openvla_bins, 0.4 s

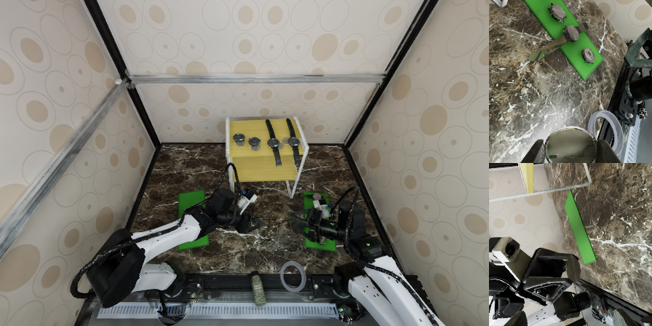R 184 209 721, -84 -7 54, 28 79 55, 62. L 47 224 759, 86 26 45, 42 15 -89, 39. Camera 876, 1 -64 -77

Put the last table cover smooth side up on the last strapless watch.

98 113 124 101 76 127 171 118 125 125 117 150 99 97
